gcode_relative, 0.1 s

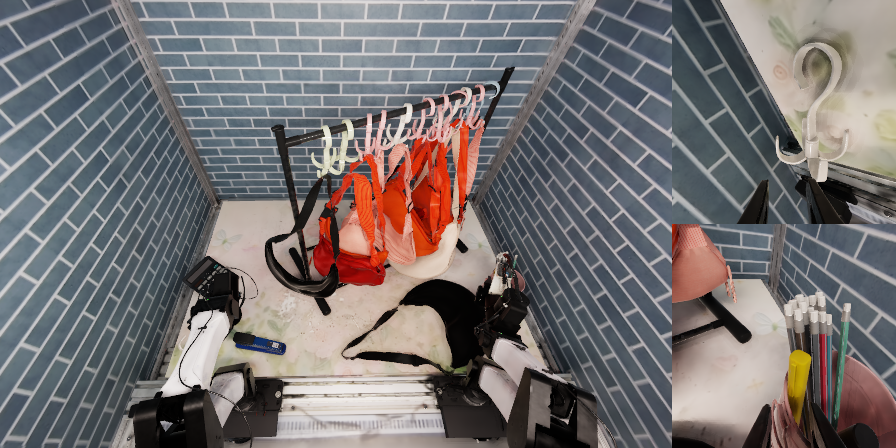R 274 -429 125, 86 -41 -30, -37 -91 19, 25. L 144 440 103, 5 68 -74, -44 -65 -62, 27. Camera -124 72 881, 64 -2 -77, -2 -100 1

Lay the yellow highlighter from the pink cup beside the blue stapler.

T1 G91 G1 X4.1 Y-1.7 Z-1.1 A0.0 B0.0 C0.0 S26.0
T2 G91 G1 X4.8 Y7.9 Z11.5 A0.2 B0.0 C0.0 S27.9
